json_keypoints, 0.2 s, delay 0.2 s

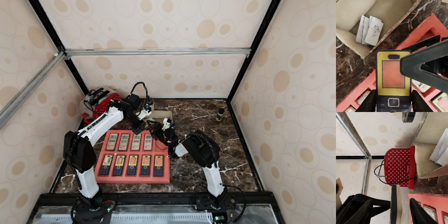R 393 50 143, 71 70 1, 1 0 -100, 56. L 370 101 156, 21 -21 -95, -71 -70 0, 48. Camera -129 -55 885, 64 -1 -77, -1 -100 0
{"right": {"points": [307.8, -34.7, 141.5, 392.5, 49.7, 180.6, 393.3, 50.0, 104.7]}, "left": {"points": [344.3, 126.2, 270.3, 345.4, 76.7, 155.8, 394.0, 124.7, 155.8]}}

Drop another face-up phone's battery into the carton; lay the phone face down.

{"right": {"points": [311.4, -37.9, 137.4, 396.6, 46.9, 167.5, 394.8, 47.9, 105.2]}, "left": {"points": [345.3, 126.3, 268.4, 350.2, 81.2, 153.6, 390.7, 121.9, 153.7]}}
